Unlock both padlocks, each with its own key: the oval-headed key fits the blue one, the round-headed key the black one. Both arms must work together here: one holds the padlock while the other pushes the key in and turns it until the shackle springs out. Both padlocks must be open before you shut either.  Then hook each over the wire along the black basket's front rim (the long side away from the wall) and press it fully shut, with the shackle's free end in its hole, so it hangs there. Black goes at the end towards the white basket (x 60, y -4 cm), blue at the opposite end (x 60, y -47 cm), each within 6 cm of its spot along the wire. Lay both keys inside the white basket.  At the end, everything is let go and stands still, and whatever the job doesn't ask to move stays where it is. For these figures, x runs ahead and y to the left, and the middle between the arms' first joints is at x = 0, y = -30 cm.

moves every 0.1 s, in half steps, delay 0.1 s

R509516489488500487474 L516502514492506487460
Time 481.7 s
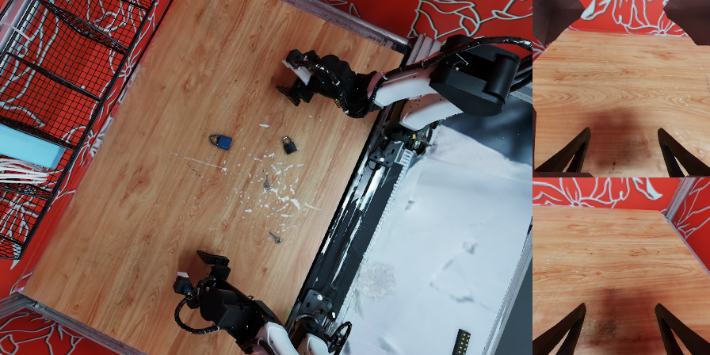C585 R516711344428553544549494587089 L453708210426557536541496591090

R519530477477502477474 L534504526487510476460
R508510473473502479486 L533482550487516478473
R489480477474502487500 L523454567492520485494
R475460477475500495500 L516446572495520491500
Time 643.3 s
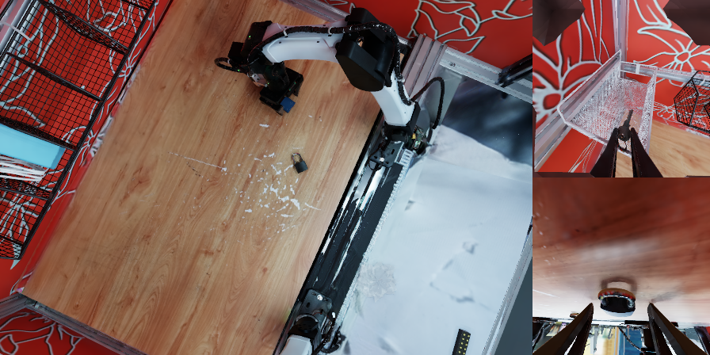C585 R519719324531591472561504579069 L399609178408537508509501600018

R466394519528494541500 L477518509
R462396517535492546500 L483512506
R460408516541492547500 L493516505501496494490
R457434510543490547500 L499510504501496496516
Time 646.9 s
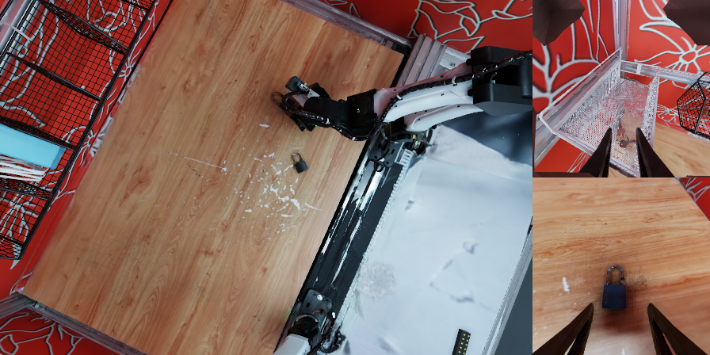C585 R521712324444570545559496580069 L395612179408539507507500600032

R480480501501500510500
R486484500501500506500
R492492499
hold
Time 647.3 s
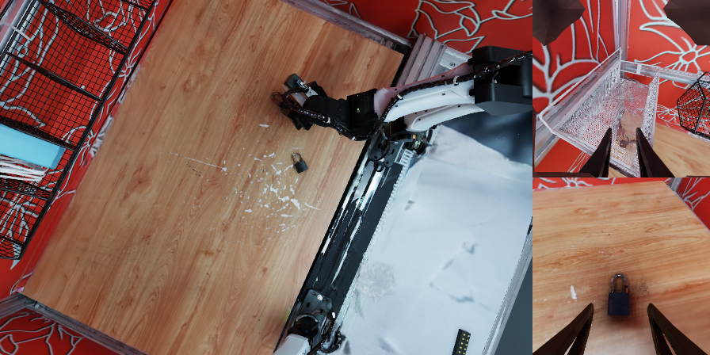C585 R518709325441566545560499580069 L395612179408539507507500600032

hold
R502504500
R502504500
R502504500
R502504500
R502504500
R502504500
R502504500
R502504500
R502504500
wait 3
R494506499499500504500 L510494499
R486510500499502508500 L522488497
R486524498499502508500 L545482492
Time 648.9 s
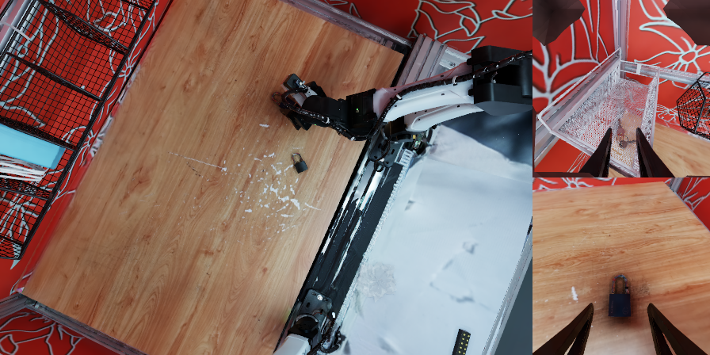C585 R518710325441566545560499580069 L395612179408539507507500600032

R490534497499502506500 L573472488500502498500
R496534499 L599466482
R502532502 L610460479500500498500
R504520501501502506500 L594464479
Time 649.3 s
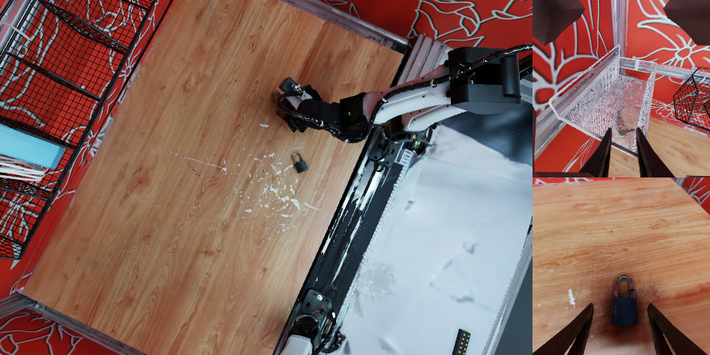C585 R516715324441567545560499580069 L402611179409541508509500600032

R508524501501500504500 L581472501500500500532
R514532502502500500500 L566488523500504500532
R516530502 L543514551499508494517
R514520502 L526524569499510496500
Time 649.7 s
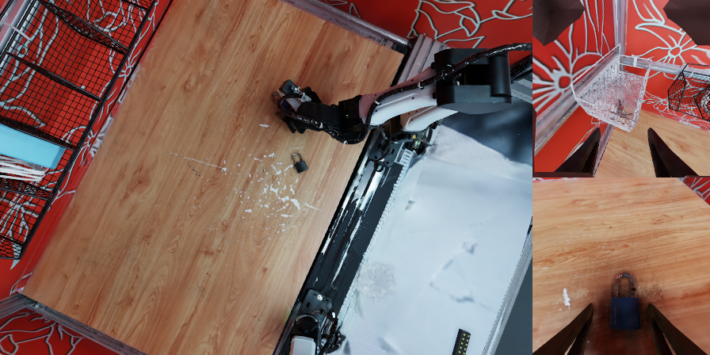C585 R516718324441566545560499580069 L412609179410542509510500600063

R508506501 L510520573502510500500
R510508501 L510508547
R512510502 L510496543503502506500
R512510502 L510492547503504508500
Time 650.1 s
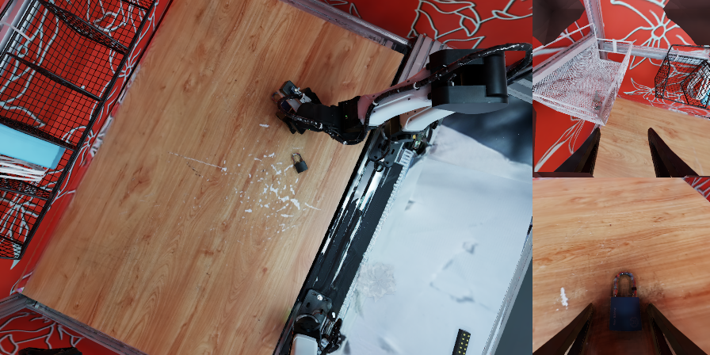C585 R516719324440566545560500580069 L413618192414547517519499598064

R512508502 L511504563503506506500
R508506501 L510500547503504504500
R506506501 L512500547503504504500
R506506501 L513502549503504506500
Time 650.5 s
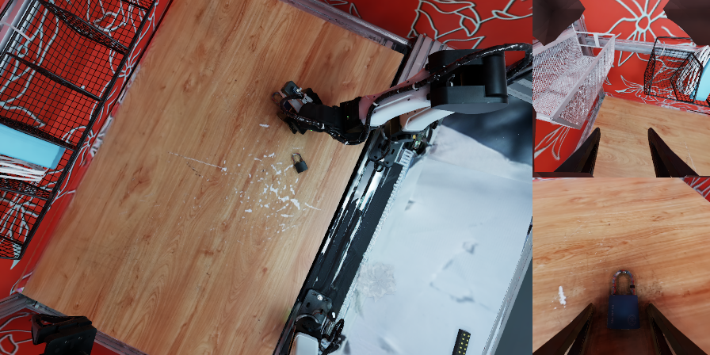C585 R516719324439565546560500580069 L413622203415548523525498597064

R506506501 L513518563502506502500
R506506499 L515512550
R506506499 L516504546503502504500
R506506501 L515508548503502504500
